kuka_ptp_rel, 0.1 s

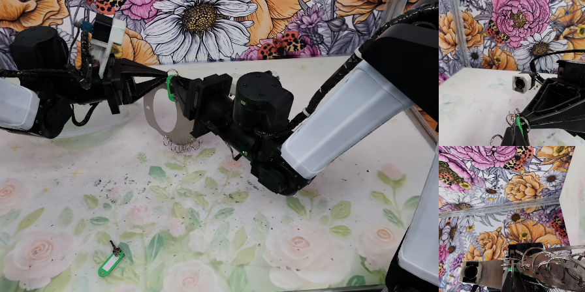R joints 44 100 33 72 5 100, 333 9 204, 76 64 11, -3 20 -98, 2. L joints -16 104 48 57 67 -2, 351 43 205, 13 -99 -1, -99 -13 2, 3. Camera -137 -39 512, 71 -3 -71, -6 -100 -2

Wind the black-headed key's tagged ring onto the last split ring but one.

R: GRIP(0.0)
L: GRIP(0.0)
